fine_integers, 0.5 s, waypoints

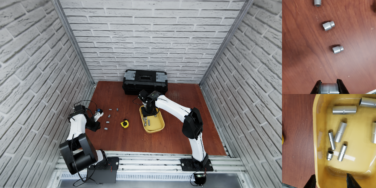R 304 19 121, 5 13 -99, 29 -95 -11, 42. L 218 379 92, 19 -17 -97, -40 -91 9, 23. Camera -113 66 891, 63 0 -78, 1 -100 1
30423,1883,12096,-29904,-4350,-1032,4205,21846,37907,9194,29287,-5995,3317,2327

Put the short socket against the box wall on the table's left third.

30586,2285,10509,-30199,-4219,-981,4198,23418,40524,3394,29638,-5894,5114,1294
